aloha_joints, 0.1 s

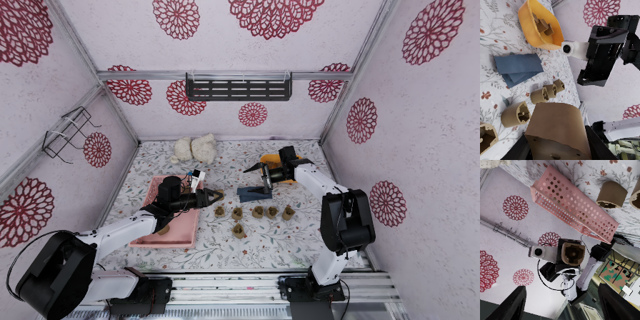R joints 9 105 75 -37 -72 81, 345 -81 191, -4 95 -30, -82 -20 -54, 72. L joints -24 82 36 21 44 -48, 289 44 166, 30 -90 -30, -31 -39 87, 44. Camera -52 -41 799, 64 -1 -77, -1 -100 0
[-0.426, 1.436, 0.626, 0.369, 0.767, -0.841, 0.50, 0.166, 1.827, 1.308, -0.645, -1.255, 1.418, 0.82]

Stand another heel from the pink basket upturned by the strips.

[-0.451, 1.547, 0.639, 0.724, 0.826, -0.939, 0.34, 0.211, 1.815, 1.276, -0.622, -1.249, 1.474, 0.83]
